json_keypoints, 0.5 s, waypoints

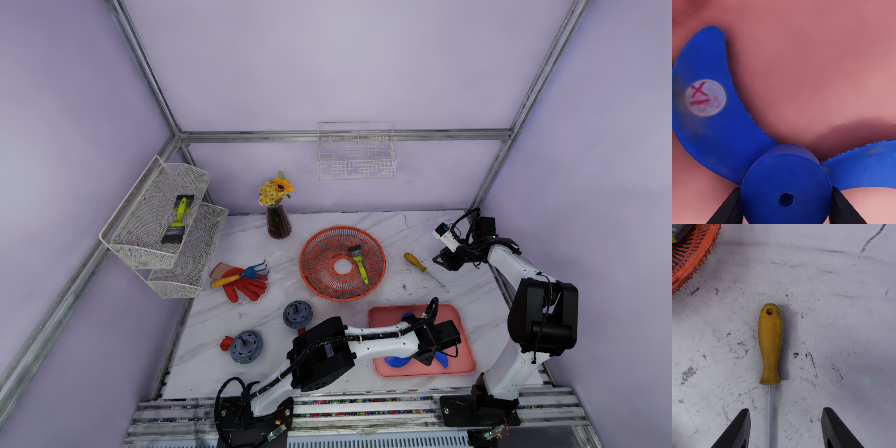R 438 -282 105, 45 42 -79, 67 -75 -1, 47. L 164 -155 30, 28 -19 -94, -54 -84 1, 51. Camera -109 88 906, 66 -1 -75, -1 -100 0
{"right": {"points": [384.0, -331.8, 199.6, 415.8, -257.1, 105.1, 460.2, -306.9, 104.2]}, "left": {"points": [129.5, -131.8, 142.3, 144.8, -184.7, 30.0, 182.6, -124.9, 29.2]}}

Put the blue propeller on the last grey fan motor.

{"right": {"points": [384.8, -332.4, 197.7, 415.6, -257.6, 102.8, 460.6, -308.0, 101.7]}, "left": {"points": [129.1, -125.6, 172.6, 155.4, -161.0, 60.1, 171.1, -136.3, 59.8]}}
